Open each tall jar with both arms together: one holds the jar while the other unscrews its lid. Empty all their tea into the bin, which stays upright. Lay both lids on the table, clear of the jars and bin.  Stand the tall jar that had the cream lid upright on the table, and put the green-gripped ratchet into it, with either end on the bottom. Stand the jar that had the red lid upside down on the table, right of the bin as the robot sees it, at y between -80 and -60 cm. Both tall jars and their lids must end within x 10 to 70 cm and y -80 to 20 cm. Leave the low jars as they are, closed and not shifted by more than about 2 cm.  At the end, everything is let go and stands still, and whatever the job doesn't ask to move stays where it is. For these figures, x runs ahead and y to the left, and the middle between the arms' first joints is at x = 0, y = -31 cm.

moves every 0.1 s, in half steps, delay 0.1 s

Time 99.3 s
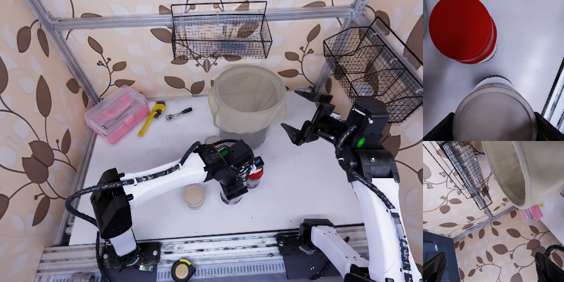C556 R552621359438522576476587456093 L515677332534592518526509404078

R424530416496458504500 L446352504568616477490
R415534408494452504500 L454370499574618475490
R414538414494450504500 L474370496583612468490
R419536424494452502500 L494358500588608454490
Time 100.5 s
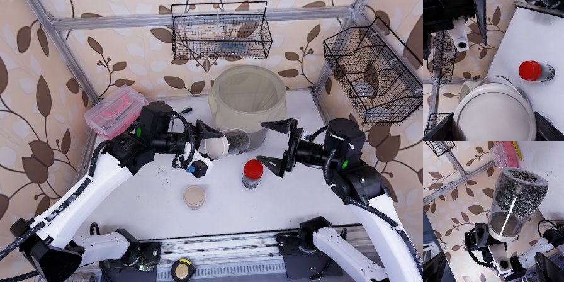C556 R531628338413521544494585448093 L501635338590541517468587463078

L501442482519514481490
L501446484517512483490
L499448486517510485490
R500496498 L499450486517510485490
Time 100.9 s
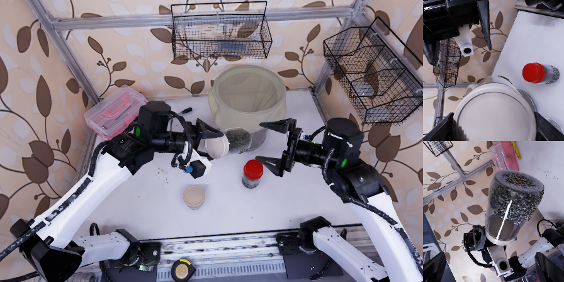C556 R531628338412522543495585447093 L502633338591538516469588465078

R500496498 L499454488515508487490
R500496498 L499464490511506491490
R500496498 L500478496506502494490
L500490500
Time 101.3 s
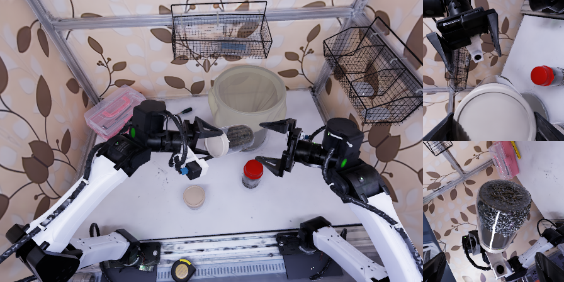C556 R530628338412522543495585447093 L502628336594533514472592472078

L500494504
L500496502
L500496502
L500496502
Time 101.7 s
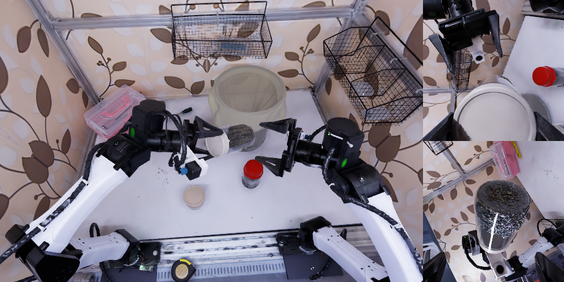C556 R530628338412521543495585448093 L502628336594532514473592472078

hold
hold
hold
L500504502
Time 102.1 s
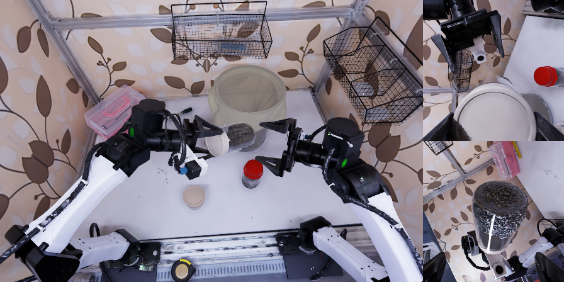C556 R530628338412521543495585448093 L502627336594532514473592473078

L500504502
L498504502
L500504502
hold
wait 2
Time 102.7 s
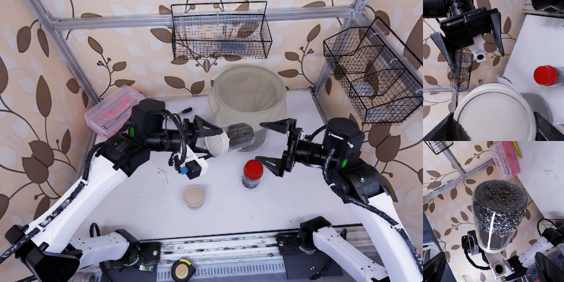C556 R530628338412521543495585448093 L502627336594532515473592472078

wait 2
R497500510502504502500
R493500518504508502500
R476504526506508502500
R463512533506510504500
R447526542502508504500
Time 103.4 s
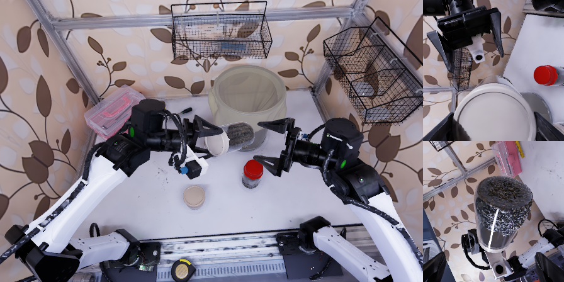C556 R527627338412519543495587451093 L502627336594532515473592472078

R440538552498510504500
R438536554496510504500
R438530550498508504500
R447522542498508504500
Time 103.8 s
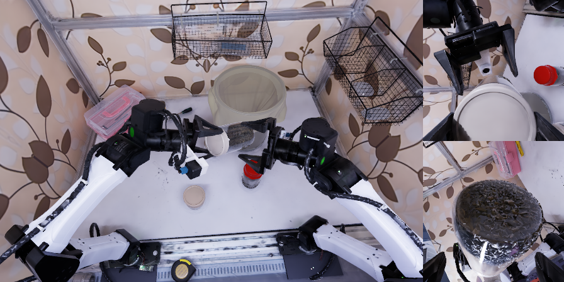C556 R516633343412522541497586449093 L502627336594532515473592472078

R453520535500506504500
R468516526498506504500
R476518520498504502500
R489514515
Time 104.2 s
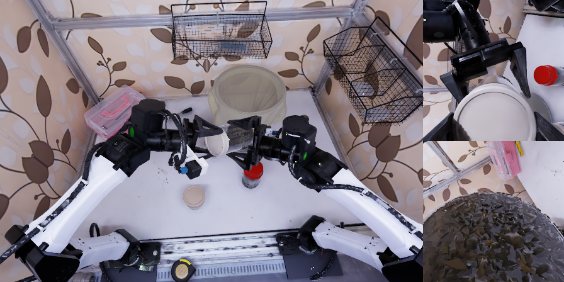C556 R510635346412522541497586448093 L502627336594532515473592472078

R495512512
R497510510
R497510510
R497510510
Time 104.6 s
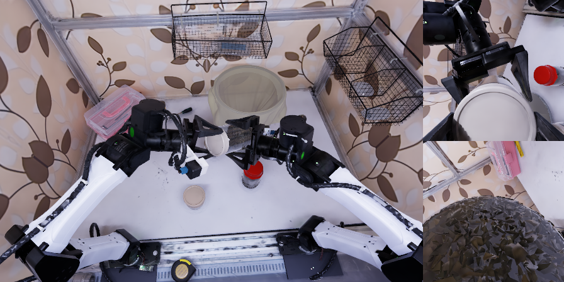C556 R509635347412522542497586449093 L502627336594532515473592472078

R497510508
R497512508
R500512504
R500510502
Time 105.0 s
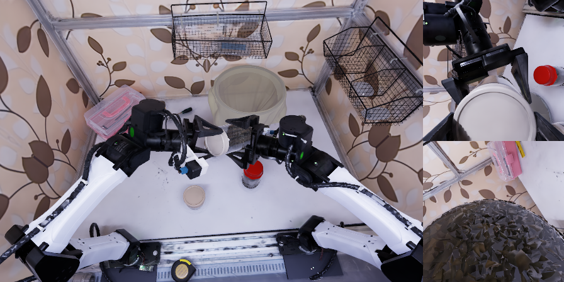C556 R509636347412522543496585448093 L502627336593532515473592472078

R500504502
hold
hold
R500500500500500500460
